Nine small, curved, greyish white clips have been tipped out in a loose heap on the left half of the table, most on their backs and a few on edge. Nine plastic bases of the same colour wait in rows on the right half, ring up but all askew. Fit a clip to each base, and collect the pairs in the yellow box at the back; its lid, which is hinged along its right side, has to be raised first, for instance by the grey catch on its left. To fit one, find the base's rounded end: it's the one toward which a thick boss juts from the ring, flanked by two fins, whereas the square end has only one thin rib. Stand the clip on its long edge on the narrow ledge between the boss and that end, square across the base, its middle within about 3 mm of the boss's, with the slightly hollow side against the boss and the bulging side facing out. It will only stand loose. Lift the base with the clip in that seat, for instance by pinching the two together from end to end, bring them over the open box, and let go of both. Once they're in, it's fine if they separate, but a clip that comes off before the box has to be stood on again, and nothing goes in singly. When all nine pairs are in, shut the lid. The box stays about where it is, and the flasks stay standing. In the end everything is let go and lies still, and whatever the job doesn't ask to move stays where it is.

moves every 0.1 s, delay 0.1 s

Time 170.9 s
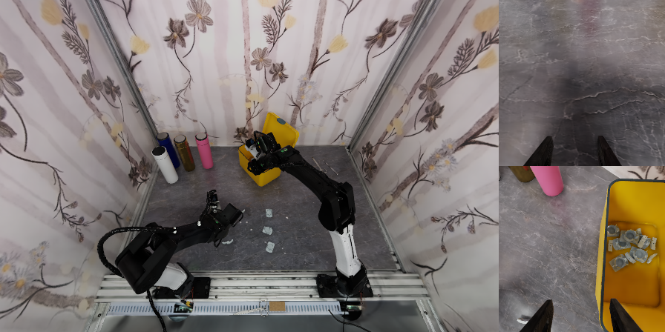C551 R506685397458582540573504568053 L462716355477575561596510524041

R484536443496511494500 L426476495475566500500
R482533448499510496500 L430480488475566500500
R478528448500509497500 L436475489478565498500
R479518458502509500500 L450475491485556497500
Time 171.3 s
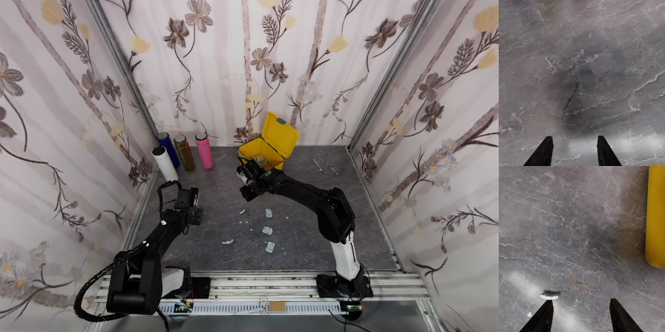C551 R501704374471591531577502564053 L440714354499590543599508487041

R482512468502509501500 L463479490489548497500
R490511485503508502500 L484483490495536498500
R497514495503507502500 L503487492500525500500
R502514502503505501500 L507488495502516501500
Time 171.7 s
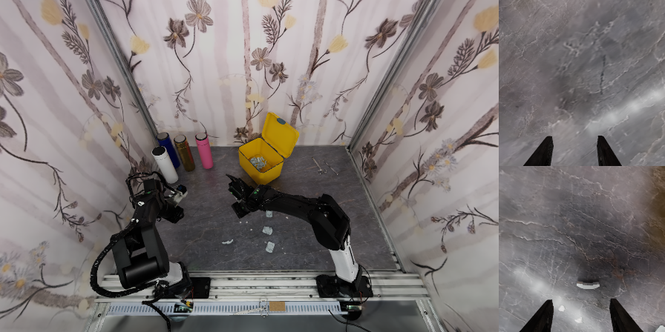C551 R494711361474592530578502562053 L426711353515595528590499455041

R503514503503504500500 L501487501504509502500
R502512504503503500500 L498487504505505503500
R502512504503502500500 L496487506505503503500
R503513504503502500500 L496487507505502503500
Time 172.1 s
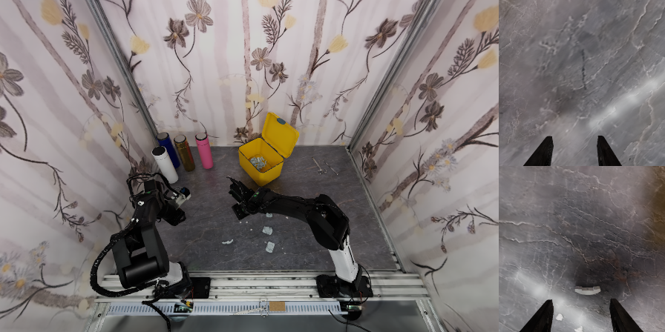C551 R494715362474591532580503559053 L428711350521595524583496444041

R503513503 L496489506505501503500
R503513503 L497492504503500502500
R503513503 L498497501
R503513503
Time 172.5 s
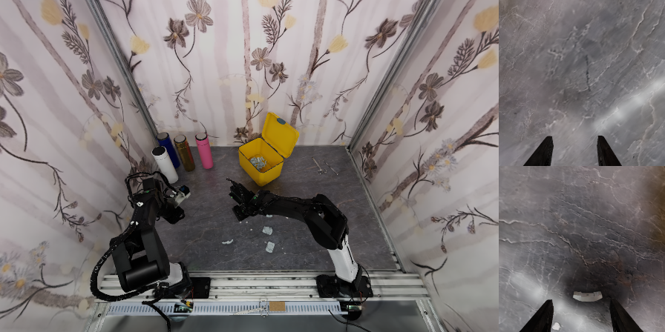C551 R494718362473591532581503559053 L428707351520594528582500443041

R503513502
R503510502
R503506502
R503503502
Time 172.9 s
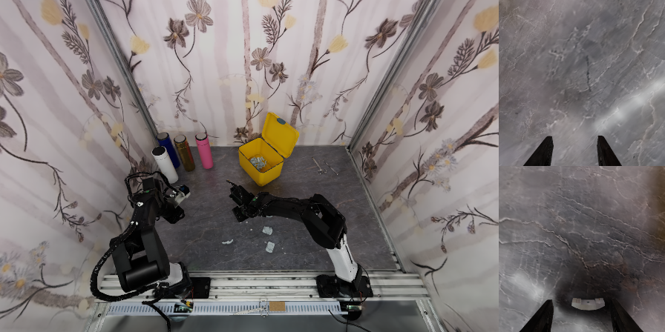C551 R494721362473591532581503559053 L428707352520594528582500442041

R504502502
R504503501
R504502501
R502500501
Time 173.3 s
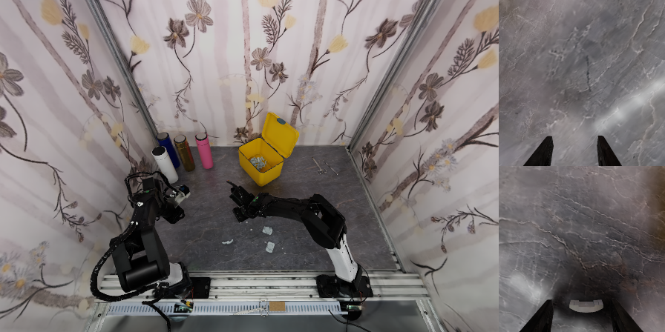C551 R495722362474591533581502559053 L428707352520594528582500442041

hold
R500498500
hold
hold
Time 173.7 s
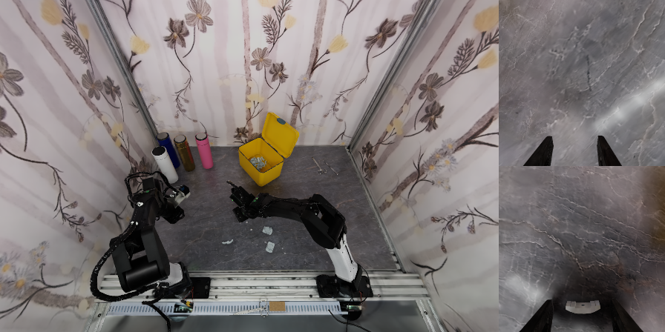C551 R495722363475590534582501558053 L428707351519594528582500443041

R499497500
R499497500
R499497500
R499497500
R499497500
R499497500500500500470
R499497500500500500470
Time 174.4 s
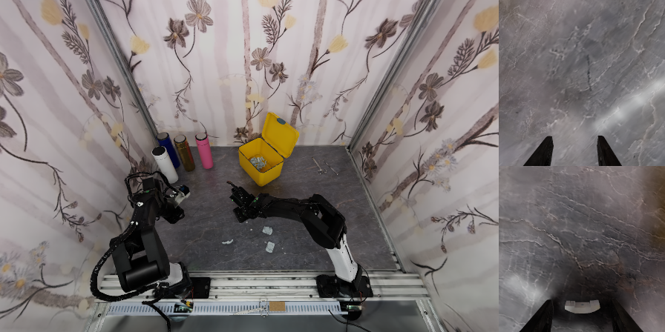C551 R496723362475591534582501558047 L428707351519594528582500443041

R499497500500500500483
R499497500500500500495
R499497500500500500495
R499497500500500501495
R499497501500500501505
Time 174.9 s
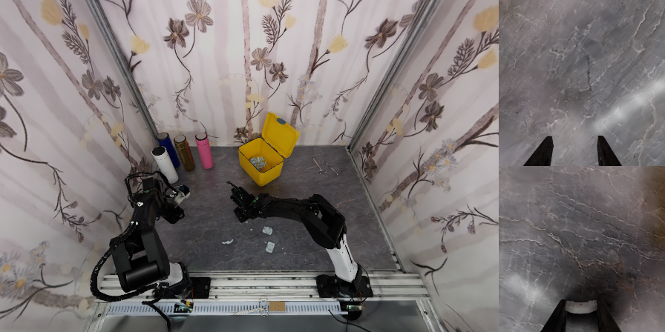C551 R496723362475591534582501558028 L428707351519594528582500443041

R499498501
R500488500
R501479500500500500500
R506469489500506500500
R510462478500512501500
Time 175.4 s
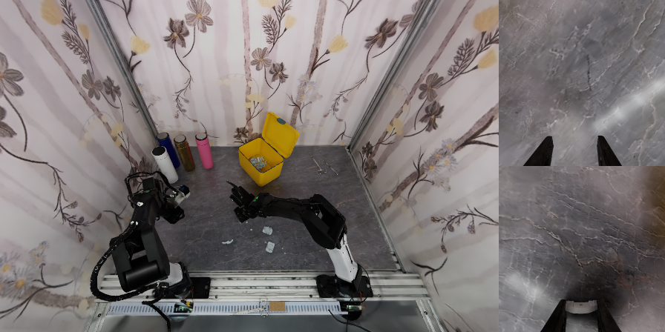C551 R496721362476591534582500557028 L428707351519594528582500443041

R523463454500524501500
R534470436499534500500
R548486424498543498500
R554496423497548496500
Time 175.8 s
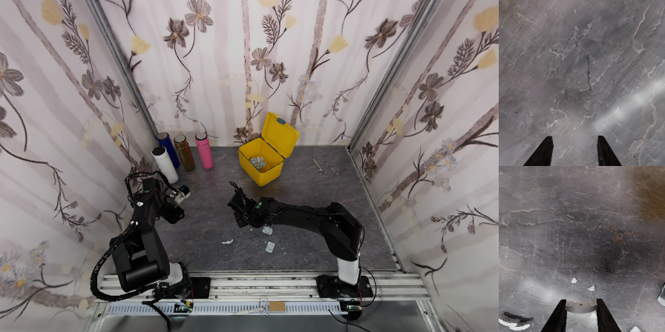C551 R498706347478590539591504541028 L428707351519594528582500443041

R558512428498552496500
R560523431499554495500
R558528441500550495500
R553526450501545495500
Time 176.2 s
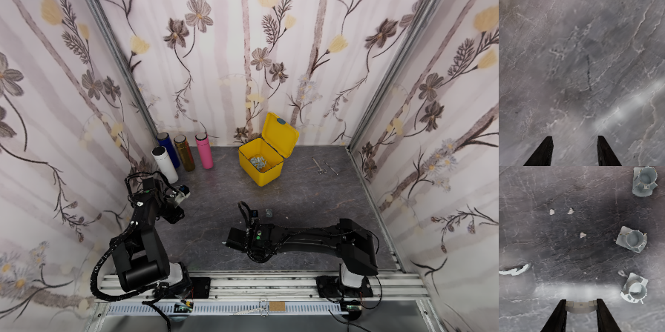C551 R509707321495591540600505501028 L428707351519594528582500443041

R544524470502535496500
R537526486502527495500
R531528502503518494500
R526529511502511493500
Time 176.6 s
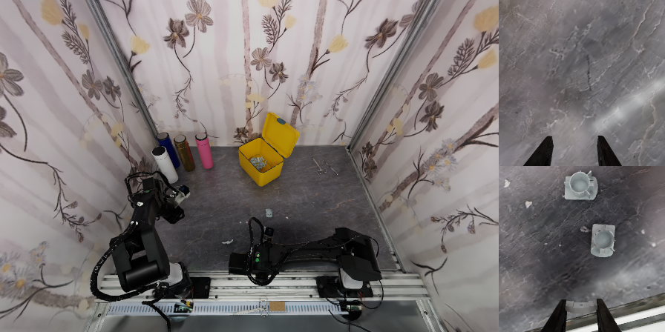C551 R517712309506592539595507470028 L428707351519594528582500443041

R522526515502506493500
R519522517502504493500
R517518516502502494500
R517516515502500493500
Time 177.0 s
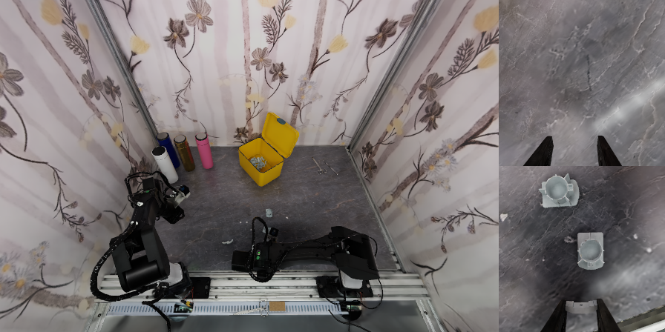C551 R520716312509592539593507463028 L428707351519594528582500443041

R518516515502499492500
R518515515502499492500
R517513512501498492500
R516512508501498492500
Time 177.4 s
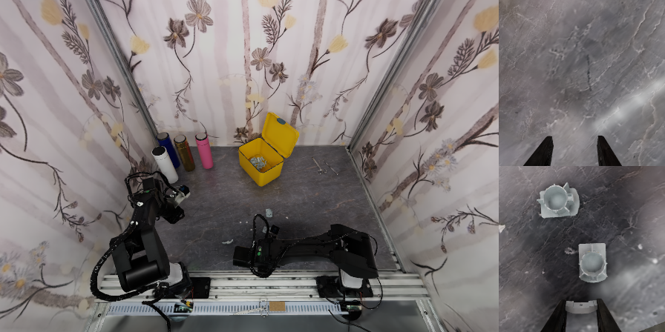C551 R521718315509592539592507462028 L428707351519594528582500443041

R515511506501498492500
R515511505501499492500
R516511505501499492500
R516511504501499492500
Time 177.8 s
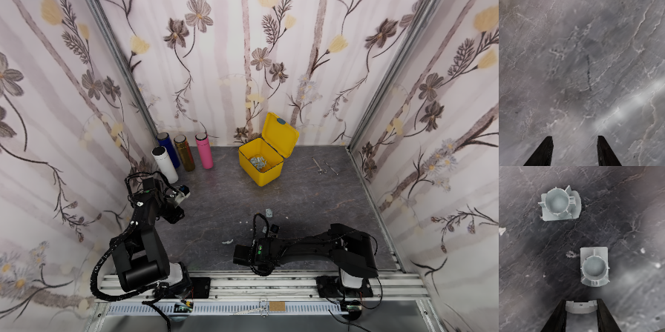C551 R521718316509592539592507462028 L428707351519594528582500443041

R515510504501499493500
R510506503501499495500
R505502502
hold
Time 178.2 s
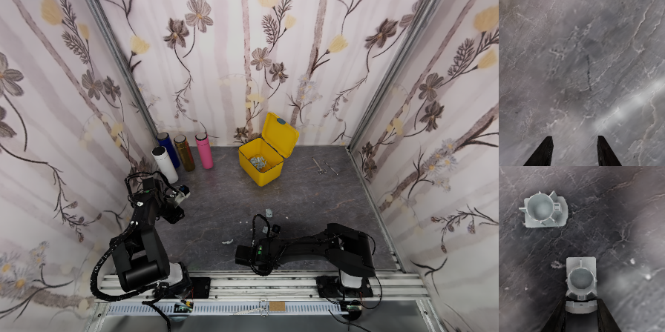C551 R524721317514591540593502463028 L428707351519594528582500443041

hold
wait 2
R501501500
R501502501
R501503501
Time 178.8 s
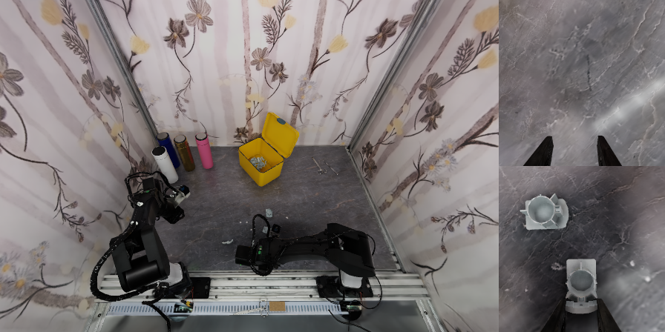C551 R525721317514590540593502463028 L428707351519594528582500443041

R500503501
R500504501
R499503501
R499502501
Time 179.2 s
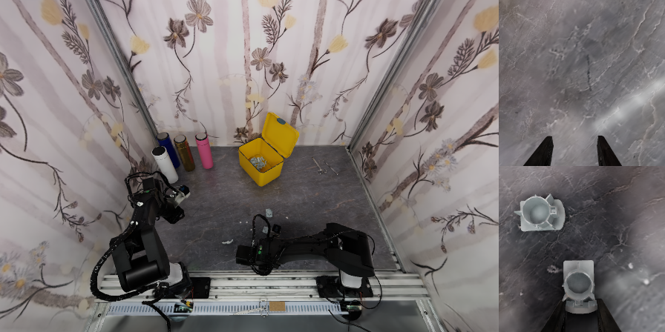C551 R526722317515590540593501463028 L428707351519594528582500443041

R497501501
R497501500
R498501500
hold
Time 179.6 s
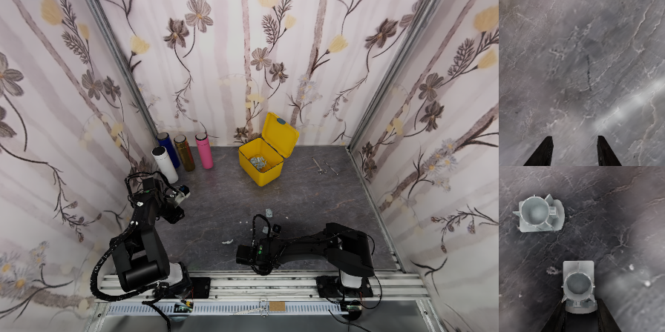C551 R525722317515590540593501463028 L428707351519594528582500443041

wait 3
R499500501
R498500502
R498500502
R498500502
R498500501
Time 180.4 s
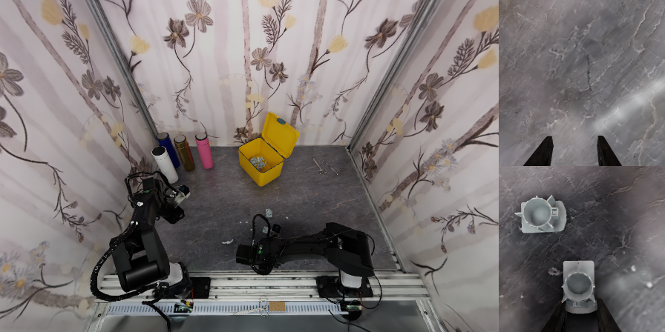C551 R525722318515590541593501464028 L428707351519594528582500443041

R498500501
hold
hold
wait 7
R499500499499501500538
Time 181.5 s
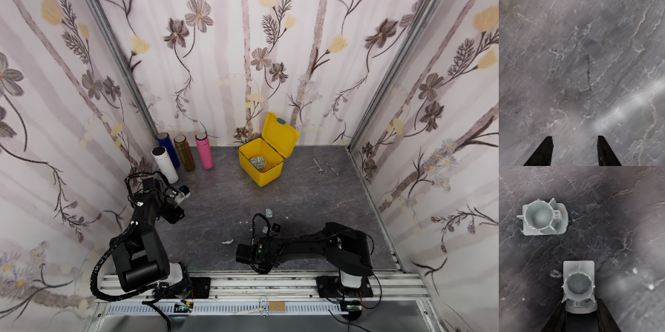C551 R525722318515590541593501463028 L428707351519594528582500443041

R499500499499501500538
R500499499499501500523
R501498499
R502498499
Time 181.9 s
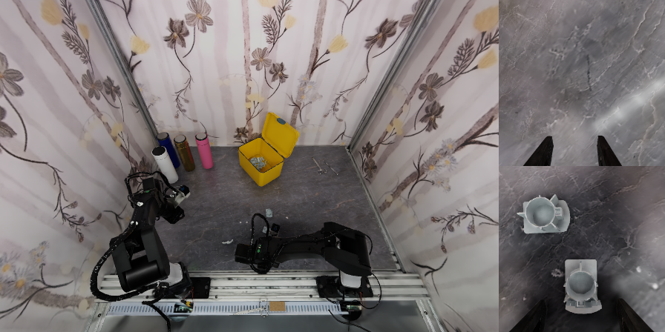C551 R524723318515590540593501463065 L428707351519594528582500443041

R502498499
R502498499
R502498499
R502490500
R502481501
R500477503500492500500
R499476504499484500500
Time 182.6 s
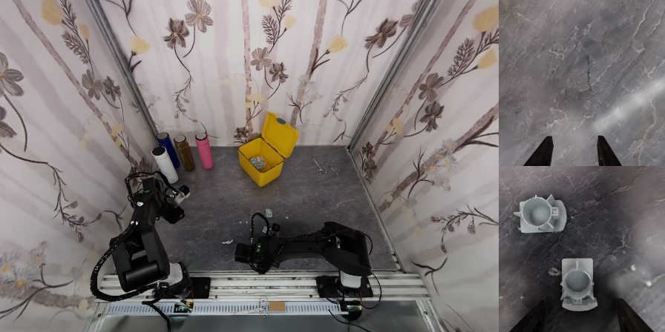C551 R525721318516591539593499463065 L428707351519594528582500443041

R500482506496464499500
R502490507493448497500
R503497507492433495500
R496498507491425496500
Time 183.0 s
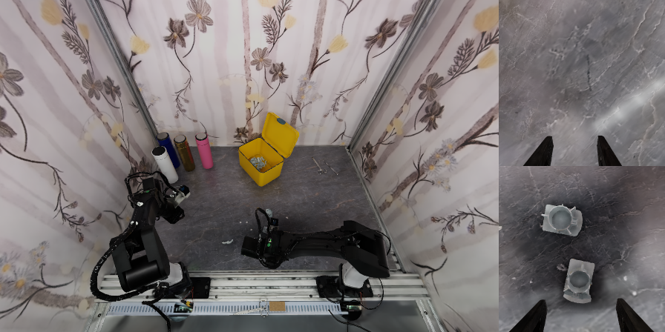C551 R527716320506593536600497492065 L428707351519594528582500443041

R489498506491421498500
R487498505491419499500
R487498503492425500500
R489498500493431501500
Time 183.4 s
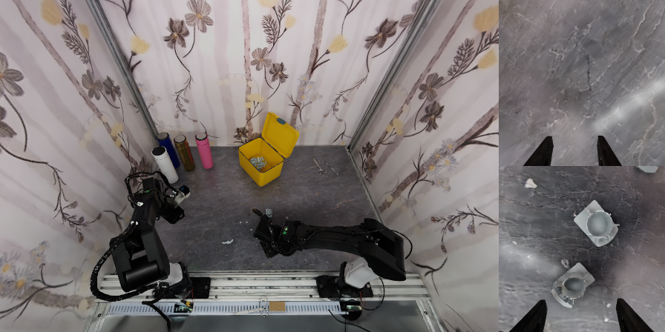C551 R529716323492597521584495555065 L428707351519594528582500443041

R490498497495445502500
R489497497497457503500
R489496497499472504500
R490496499500483504500
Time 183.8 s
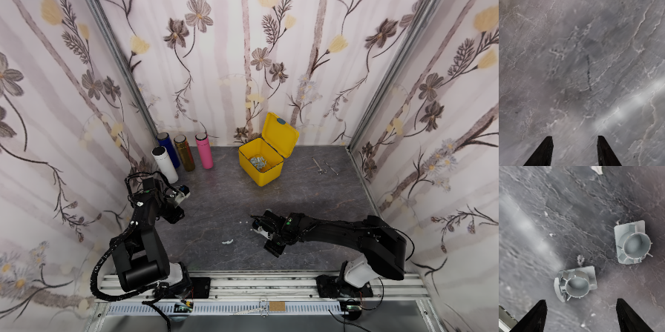C551 R529717323487599509551499586065 L428707351519594528582500443041

R491497500501490503500
R492497501501494503500
R492497502501496503500
R492497503501496503500
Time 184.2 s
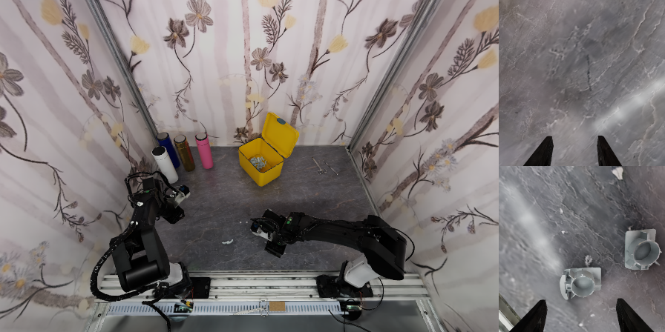C551 R529717322485599506540501592065 L428707351519594528582500443041

R493498503501497503500
R494499503501499502500
R496500502
R497500502
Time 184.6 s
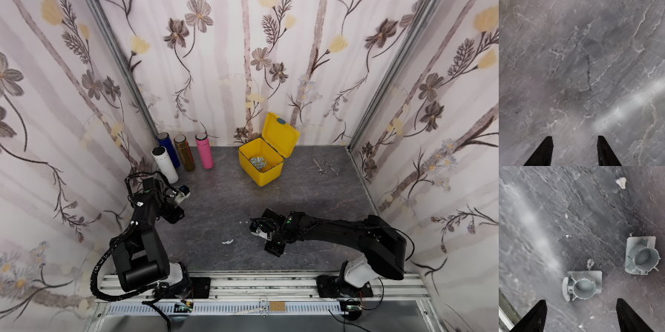C551 R527716322483598505538501593065 L428707351519594528582500443041

R498500501
hold
hold
hold
